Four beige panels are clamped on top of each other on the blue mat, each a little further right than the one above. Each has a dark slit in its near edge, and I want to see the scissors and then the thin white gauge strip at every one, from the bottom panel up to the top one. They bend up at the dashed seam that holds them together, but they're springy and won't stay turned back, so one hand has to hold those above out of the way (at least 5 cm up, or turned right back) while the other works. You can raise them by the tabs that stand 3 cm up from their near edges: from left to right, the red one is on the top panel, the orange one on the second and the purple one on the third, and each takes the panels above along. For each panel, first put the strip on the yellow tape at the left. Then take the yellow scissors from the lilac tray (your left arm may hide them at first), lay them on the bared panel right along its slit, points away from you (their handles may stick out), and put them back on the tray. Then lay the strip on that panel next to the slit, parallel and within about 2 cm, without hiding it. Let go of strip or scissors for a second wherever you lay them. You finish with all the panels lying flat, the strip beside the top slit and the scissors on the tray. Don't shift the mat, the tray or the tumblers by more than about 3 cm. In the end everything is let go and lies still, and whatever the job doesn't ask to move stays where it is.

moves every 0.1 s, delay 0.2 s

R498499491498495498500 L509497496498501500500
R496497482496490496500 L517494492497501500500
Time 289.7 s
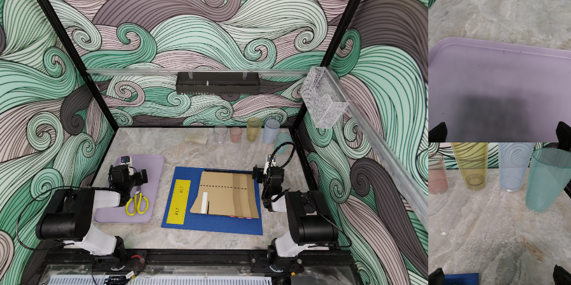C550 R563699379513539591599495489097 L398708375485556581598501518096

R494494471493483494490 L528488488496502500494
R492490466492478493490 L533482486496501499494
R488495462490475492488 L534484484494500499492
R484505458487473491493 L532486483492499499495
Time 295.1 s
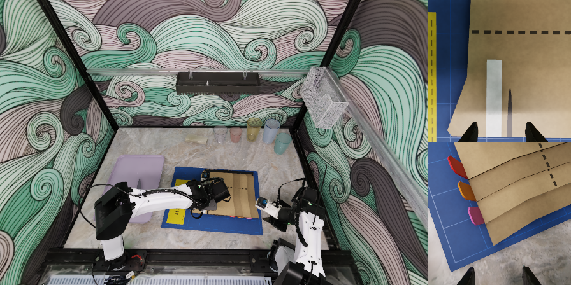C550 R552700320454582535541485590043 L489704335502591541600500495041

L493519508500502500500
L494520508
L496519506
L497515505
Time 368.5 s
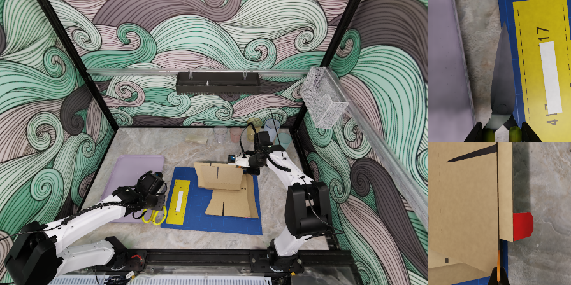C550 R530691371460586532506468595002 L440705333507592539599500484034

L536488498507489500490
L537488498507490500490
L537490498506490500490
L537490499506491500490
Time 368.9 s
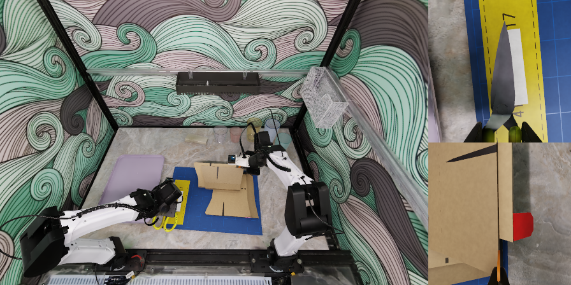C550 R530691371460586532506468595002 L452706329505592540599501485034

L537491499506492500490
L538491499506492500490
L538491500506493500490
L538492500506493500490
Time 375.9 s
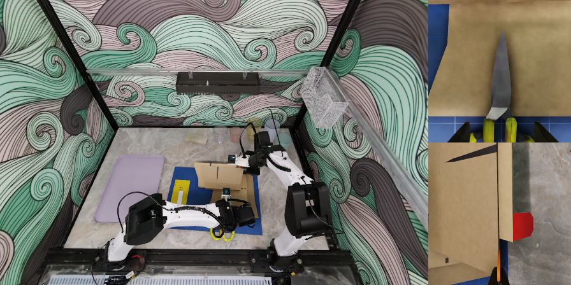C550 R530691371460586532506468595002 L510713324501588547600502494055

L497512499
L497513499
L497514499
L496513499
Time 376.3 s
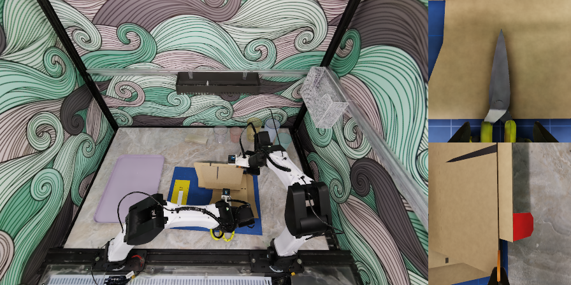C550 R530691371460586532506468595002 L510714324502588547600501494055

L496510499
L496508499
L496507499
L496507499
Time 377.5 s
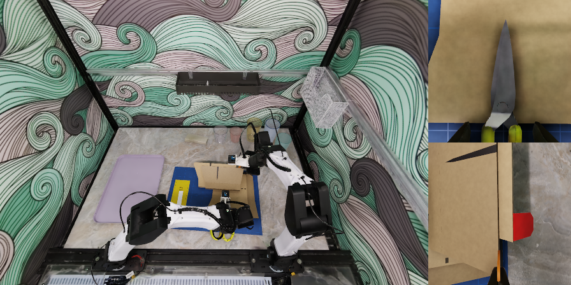C550 R530691371460586532506468595002 L509718323501589546600502494055

L500499500500500499465
L500499500500500499465
L500499500500500499481
L500499500500500500487
L500499500500500500487
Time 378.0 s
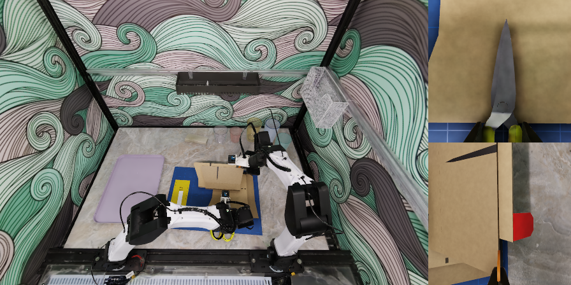C550 R530691371460586532506468595002 L509718323501589546600502494034

L500499500500500500487
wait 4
L500489499
L500478497
L495468497
L490458498
L479458500501500497490
L469462503502500496490
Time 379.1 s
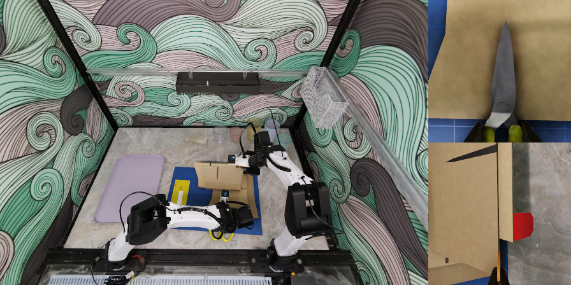C550 R530691371460586532506468595002 L507716323498589545600505495034

L459474505502501497490
L457483508
L460486511501501497490
L464485511502501496490
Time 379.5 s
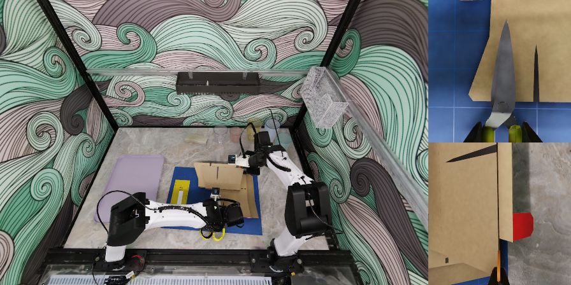C550 R530691371460586532506468595002 L496709322498589545600504495034

L466485510502502496490
L466485509502502496490
L465487510502503496490
L464488511502503496490
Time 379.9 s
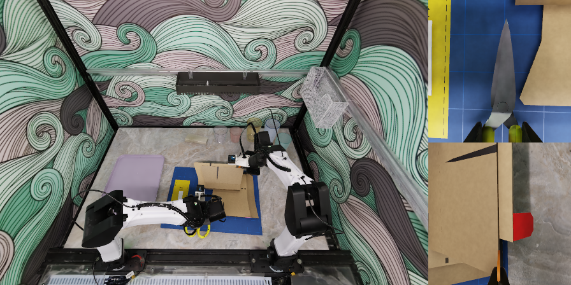C550 R530691371460586532506468595002 L481707324497590544600505496034

L464489512502503497490
L465489512502503497490
L465489513502503497490
L465490513502504498490
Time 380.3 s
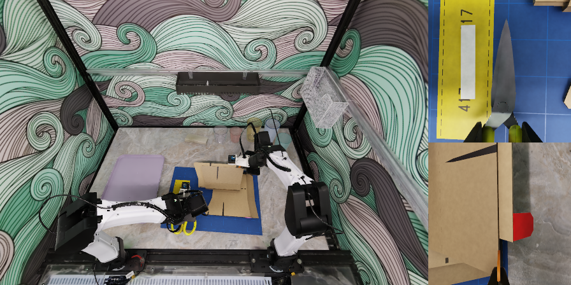C550 R530691371460586532506468595002 L467706326498590544600503497034

L465491515502504498490
L466492516502505498490
L465492517501505498490
L466492517501505498490
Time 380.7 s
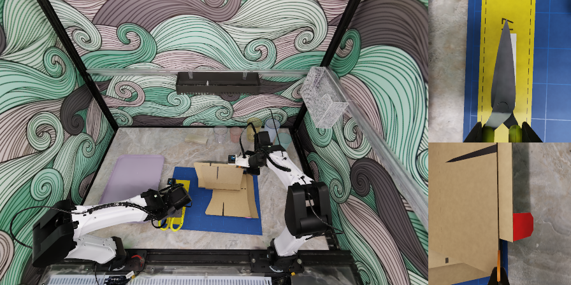C550 R530691371460586532506468595002 L451705330498590543600502499034

L468492518502506498490
L468493519502507499490
L469493520502507499490
L469492523502508499490
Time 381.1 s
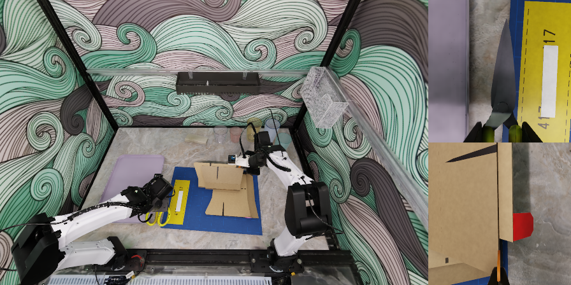C550 R530691371460586532506468595002 L437704334498591541600502501034

L470492524503508498490
L470492525503509498490
L471492526503509498490
L472491528504509499490
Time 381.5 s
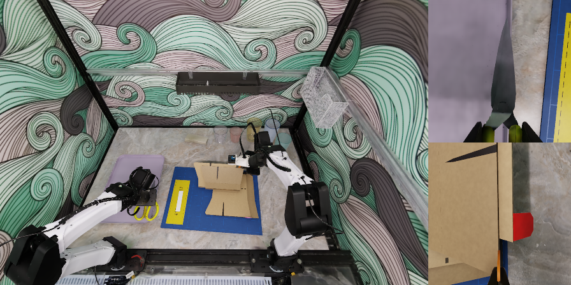C550 R530691371460586532506468595002 L425704339498592538600502502034

L472491530504509499490
L472488534506509499490
L475493535508509499490
L479499534508509499490
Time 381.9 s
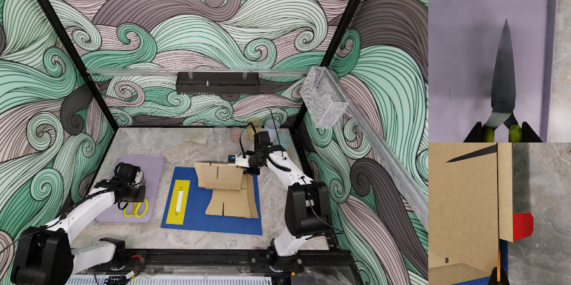C550 R530691371460586532506468595002 L412706343498594534600501502034

L489500527508508499490
L495503524508507499490
L500505521509506500490
L500510518508504500490
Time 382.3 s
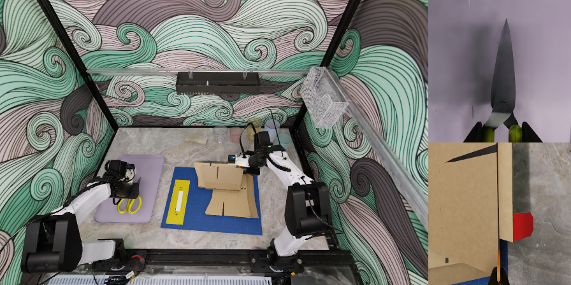C550 R530691371460586532506468595002 L405709348500594533600500498034

L500507514507503500490
L500503515507503500490
L500500516508502500490
L500502515507502499490
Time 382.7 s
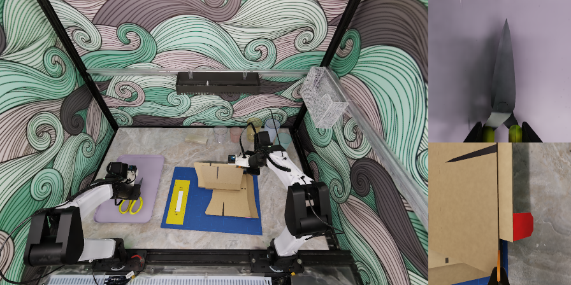C550 R530691371460586532506468595002 L405714348501594533600500496034

L500502512507502499490
L500501513507502500490
L500501513507502500490
L500499514506502500490
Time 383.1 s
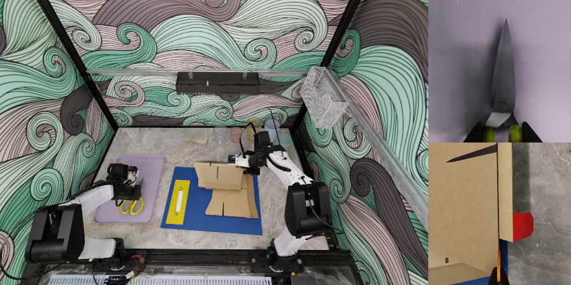C550 R530691371460586532506468595002 L405716348501594535600500496034

L500499513506502500490
L500499513506502500490
L500498512506502500490
L500497512506501500490
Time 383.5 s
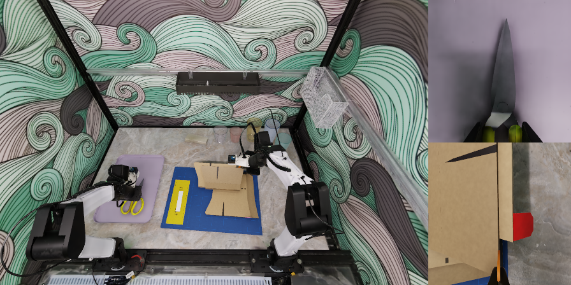C550 R530691371460586532506468595002 L405718349501594535600500496034

L500495512506501500490
L500494512506501500490
L500494511505502500490
L500495511505502500490
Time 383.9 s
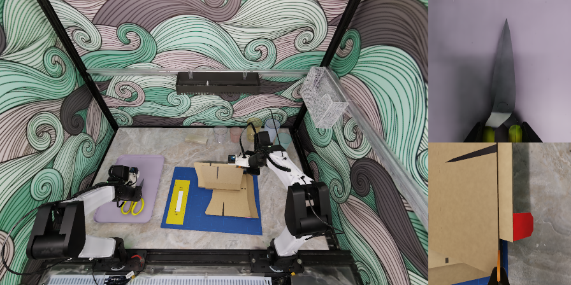C550 R530691371460586532506468595002 L405718349501593536600500496034

L500495510505501500490
L500496508504501500490
L500497505
L500498502
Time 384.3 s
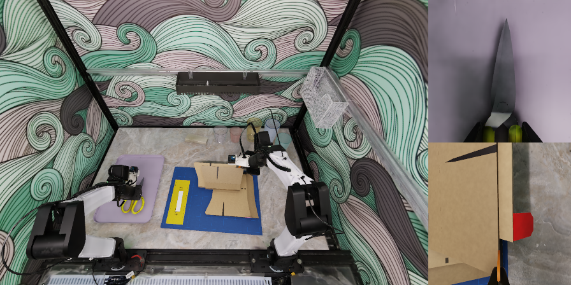C550 R530691371460586532506468595002 L405718351502592539600500495034

hold
hold
hold
L500499500500500500522
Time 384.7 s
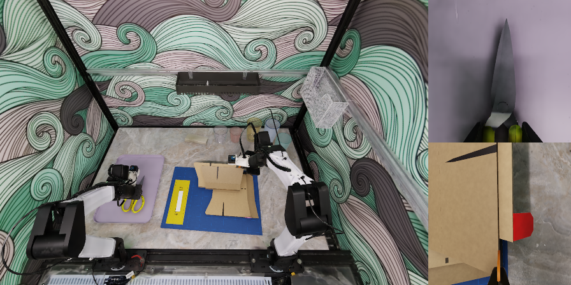C550 R530691371460586532506468595002 L405717352502592540600500494034

L500499500500500500522
L500499500500500500516
hold
hold
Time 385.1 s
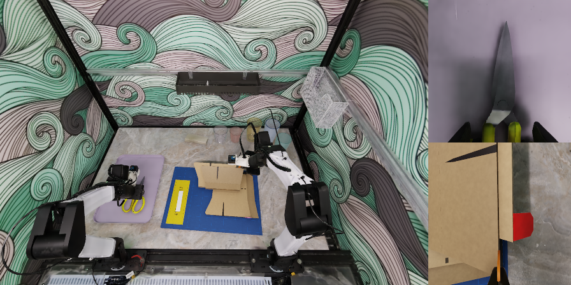C550 R530691371460586532506468595002 L405717352502592540600500494055

hold
L500489500
L499479500
L503467500
L507461498
L519471491
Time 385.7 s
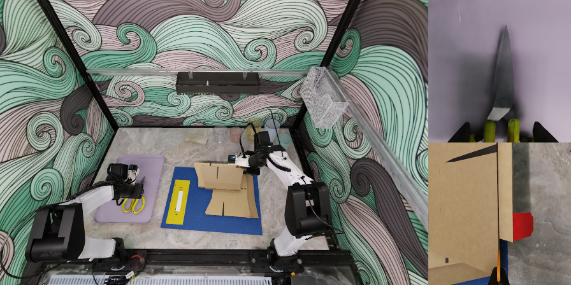C550 R530691371460586532506468595002 L405712353502591542600501494055

L529483485495499499500
L537497481494498499500
L537503482494495500500
L537503485497494501494
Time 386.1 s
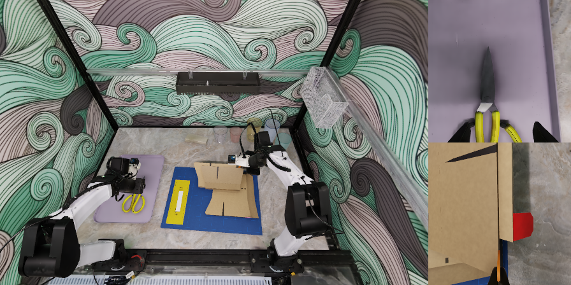C550 R530691371460586532506468595002 L414704352505590542599499490055

L536503486498492501494
L535504488499492501494
L533506488499491501500
L533509490499491502500
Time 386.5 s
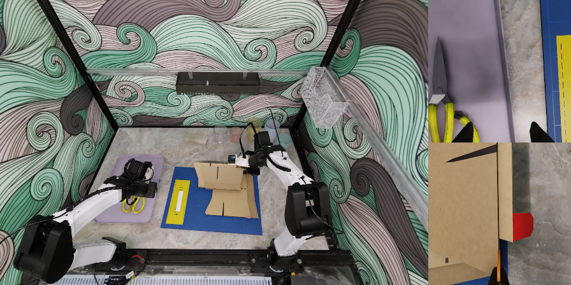C550 R530691371460586532506468595002 L427704348507591541599498488049

L533510492499491502500
L535509494500491501500
L532508497502491501500
L522505500502492501500
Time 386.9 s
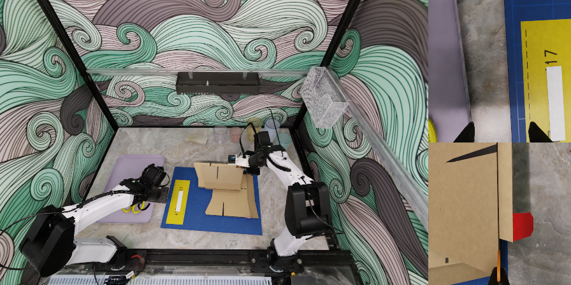C550 R530691371460586532506468595002 L441708343506592538599498489047

L517506501502492501494
L515505501503493501494
L516506501503494502500
L515506500502495502500
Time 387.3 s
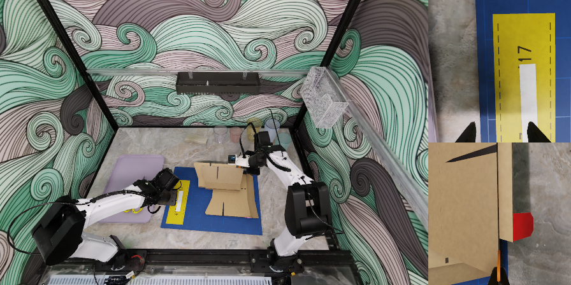C550 R530691371460586532506468595002 L449709341505592538600497492043

L510504502502495502500
L507503502502496502500
L505503501502496502500
L506504501502497503500
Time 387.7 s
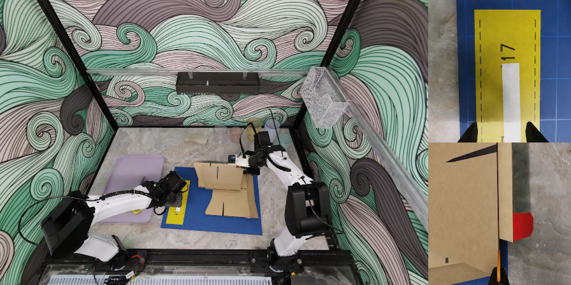C550 R530691371460586532506468595002 L454711341505592539600497494042

L506504501502497503500
L506504501502497503500
L504503501502497503500
L501502502502497503500
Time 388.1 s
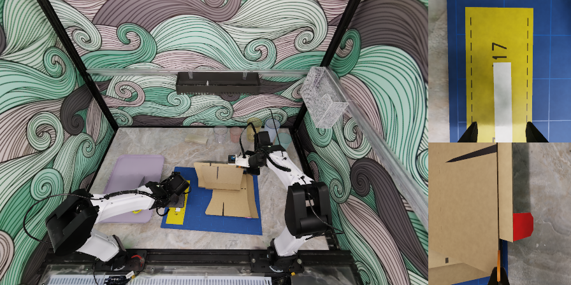C550 R530691371460586532506468595002 L457712340505592539600497495042

L499501502502497503500
L498501502501498503500
L498502502501498503500
L498502501501498503500
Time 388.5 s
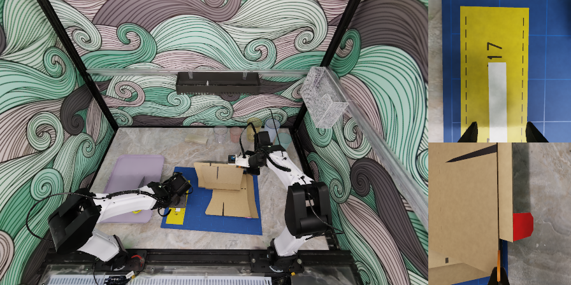C550 R530691371460586532506468595002 L458712340505592539600496495042

L497502500501499503500
L497501500
L497500500
L498501500
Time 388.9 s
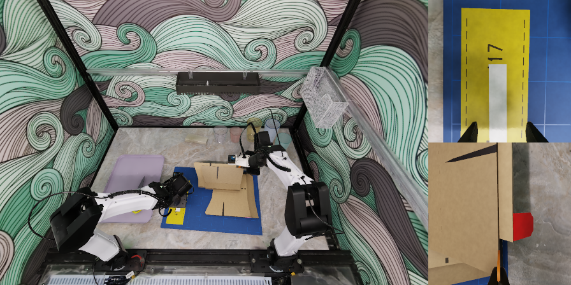C550 R530691371460586532506468595002 L458712341503591540600498496042

L498501499
L499501499
hold
hold
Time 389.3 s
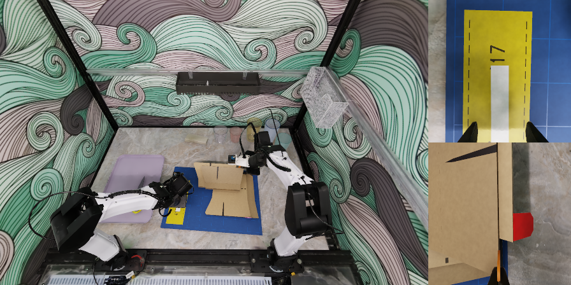C550 R530691371460586532506468595002 L457712341502591541600499497042

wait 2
L500506500
L500510501
L500513501
L500514501
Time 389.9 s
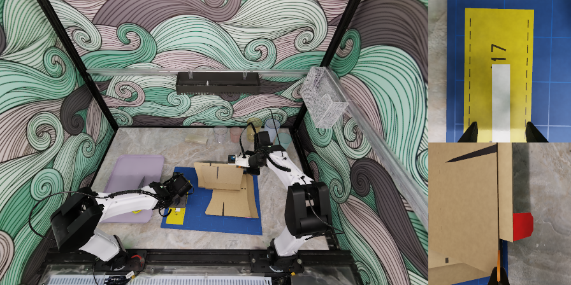C550 R530691371460586532506468595002 L457713341502592540600500497042

L498514500
L498514500
L498512500
L498512500
